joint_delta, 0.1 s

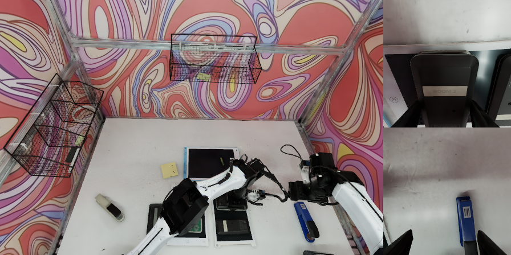R joints -6 70 53 -59 1 0, 239 -336 125, 23 -4 -97, -13 -99 1, 80. L joints -57 139 120 -70 0 37, 261 -90 34, 0 0 -100, -100 6 0, 58. Camera -87 114 894, 66 -4 -75, -3 -100 3

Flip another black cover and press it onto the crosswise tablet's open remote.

R499500500500500500501 L502495488514502490460
